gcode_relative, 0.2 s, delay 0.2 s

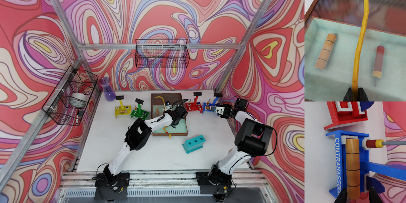R 444 -444 105, 73 19 -66, 69 -19 70, 28. L 418 -51 69, 70 17 -69, 24 -97 1, 6. Camera -122 58 885, 64 0 -77, -1 -100 -1

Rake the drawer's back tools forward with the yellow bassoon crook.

T1 G91 G1 X0.0 Y0.0 Z0.0 A0.0 B0.0 C0.0 S27.9
T2 G91 G1 X0.3 Y-0.1 Z4.3 A-0.1 B0.0 C-0.1 S0.0
